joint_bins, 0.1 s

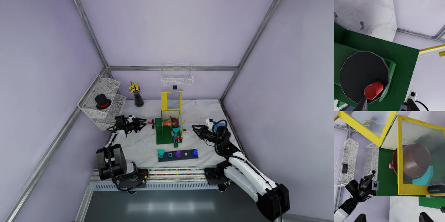R joints 20 43 25 4 -29 69, 246 -123 228, 63 75 -22, 5 -32 -95, 49. L joints 16 79 43 -11 64 -57, 334 239 179, 53 -79 -31, 32 -15 93, 39. Camera -126 80 892, 62 -2 -78, -2 -100 1

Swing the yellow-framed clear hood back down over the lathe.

137 131 144 112 144 119 136 128 129 130 128 129 137 107
